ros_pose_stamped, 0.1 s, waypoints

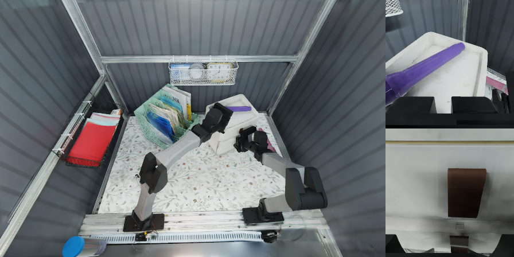R 380 -250 89, 77 37 -52, 42 -91 -1, 46. L 415 -149 254, 64 -69 -34, -74 -68 -1, 0. Camera -107 54 899, 62 -3 -79, -6 -100 -1
right_pose: {position: {x: 0.3800, y: -0.2500, z: 0.0886}, orientation: {x: -0.851, y: -0.185, z: -0.479, w: 0.112}}
right_gripper: {position: 0.0458}
left_pose: {position: {x: 0.4149, y: -0.1488, z: 0.2540}, orientation: {x: 0.747, y: -0.333, z: 0.529, w: 0.227}}
left_gripper: {position: 0.0000}

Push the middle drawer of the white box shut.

right_pose: {position: {x: 0.3990, y: -0.2554, z: 0.1021}, orientation: {x: -0.843, y: -0.169, z: -0.499, w: 0.106}}
left_pose: {position: {x: 0.4112, y: -0.1446, z: 0.2240}, orientation: {x: 0.769, y: -0.336, z: 0.499, w: 0.217}}
